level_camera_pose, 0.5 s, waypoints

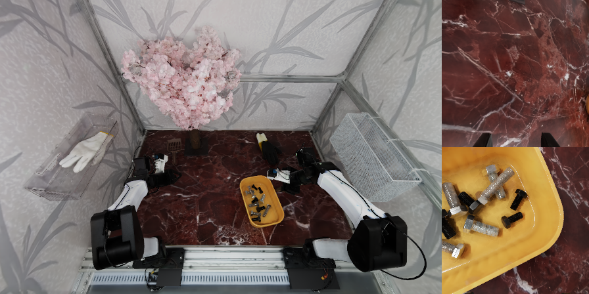R 272 736 390, -39 88 26, 20 -19 96, 59. L -207 756 440, 54 65 55, 80 -59 -9, 33. Camera 880, 1 77 63, 100 -1 0
R568684348461588526520481596059 L448689360554565555580441491033

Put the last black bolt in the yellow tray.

R568683348461589524520483596060 L448689360554564554580441491034
